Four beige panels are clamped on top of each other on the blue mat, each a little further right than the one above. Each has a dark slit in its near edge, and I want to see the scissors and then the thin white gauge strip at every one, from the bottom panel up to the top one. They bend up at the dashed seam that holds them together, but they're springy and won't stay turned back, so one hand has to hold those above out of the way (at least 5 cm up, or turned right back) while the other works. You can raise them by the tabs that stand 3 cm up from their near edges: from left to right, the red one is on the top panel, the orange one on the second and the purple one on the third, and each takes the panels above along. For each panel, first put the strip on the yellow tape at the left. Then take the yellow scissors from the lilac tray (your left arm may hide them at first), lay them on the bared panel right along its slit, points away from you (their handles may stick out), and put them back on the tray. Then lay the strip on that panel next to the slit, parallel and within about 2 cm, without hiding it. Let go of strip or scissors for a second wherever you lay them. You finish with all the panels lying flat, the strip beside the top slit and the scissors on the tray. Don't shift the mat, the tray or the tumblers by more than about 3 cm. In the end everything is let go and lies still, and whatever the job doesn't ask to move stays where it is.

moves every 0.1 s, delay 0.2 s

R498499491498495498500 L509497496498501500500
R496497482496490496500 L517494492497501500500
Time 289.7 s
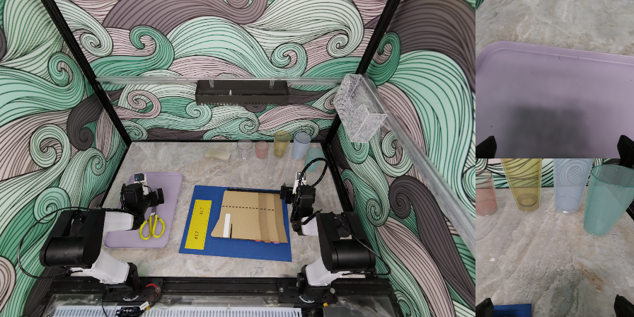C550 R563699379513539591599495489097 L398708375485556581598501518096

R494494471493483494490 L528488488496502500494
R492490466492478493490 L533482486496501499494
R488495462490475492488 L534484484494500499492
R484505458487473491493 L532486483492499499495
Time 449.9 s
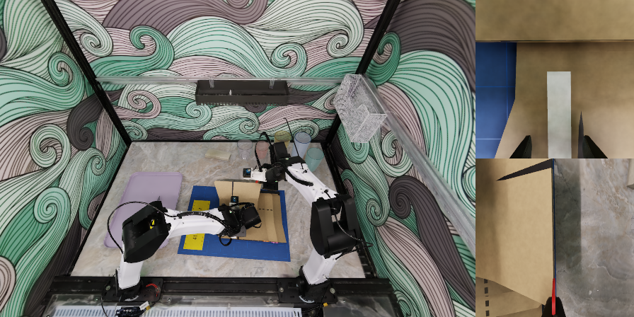C550 R521690375460586531505468595002 L494715337502591540600501495040

L499510502
L499509501
L500507501
L499507501
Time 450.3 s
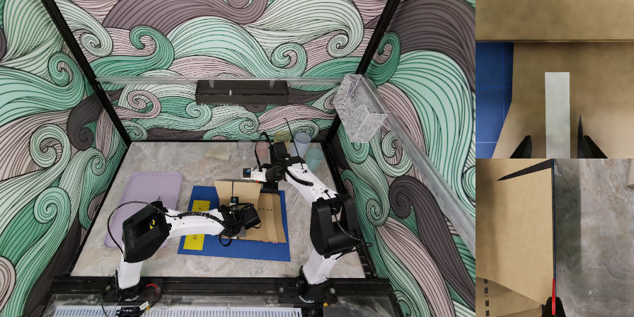C550 R521690375460586531505468595002 L495716337503591541600499494040

L499507501
L498507501
L498506500
L499504500
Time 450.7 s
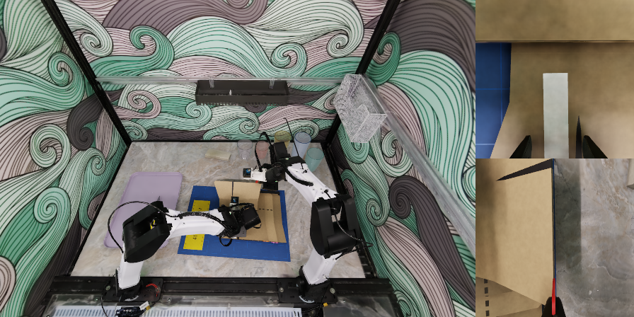C550 R521690375460586531505468595002 L495717337503591541600499494040

L499504500
L499504500500499500484
L499504500500499500484
L500504499499499500485
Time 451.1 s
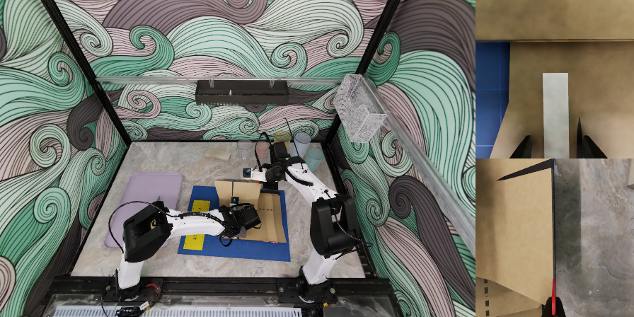C550 R521690375460586531505468595002 L495717337502591542600500494034

L500504498498500500493
L500504497498500500492
L500504497498500500495
L500504497
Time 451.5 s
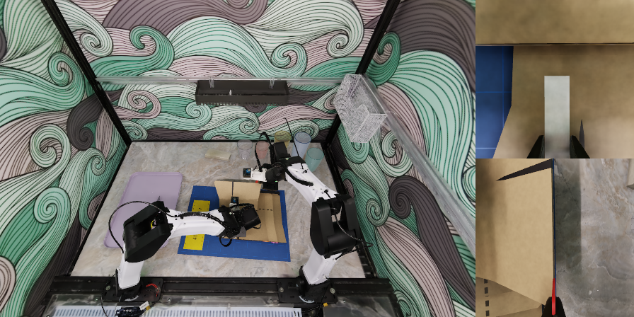C550 R521690375460586531505468595002 L495717338502590543600500494019

L500504497
L500504497498500500506
L500504497
L500504497
L500504497
L500504497
L500504497
L500494497
L500484497
L498471498498500500504
L495459498
L487455501
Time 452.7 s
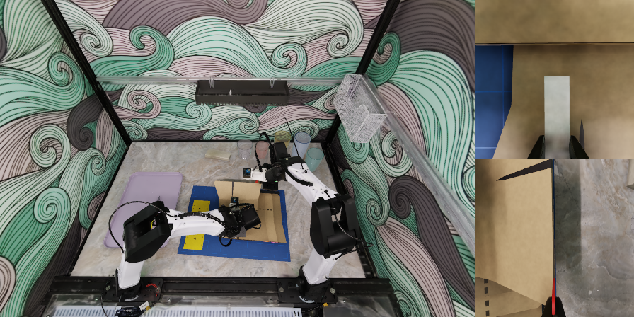C550 R521690375460586531505468595002 L494717337502591542600501494019

L480452504502499497500
R500496495 L470456506503499496500
R500492490 L461466505503500498500
R500488483 L456476504
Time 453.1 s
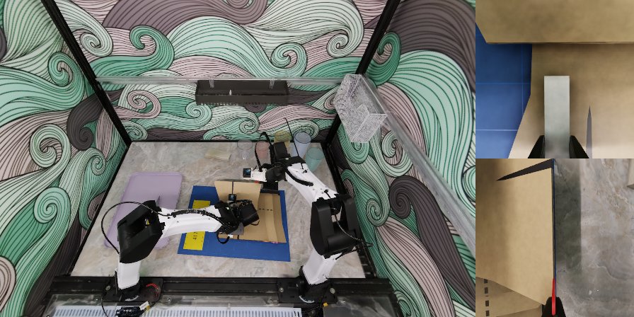C550 R521690375460586531505468595002 L491710337500592539600502495018

R499484476 L457480505503502498500
R499483469 L460480507503502497500
R499484466 L463479508504502495500
R499487463 L466480509505502495500
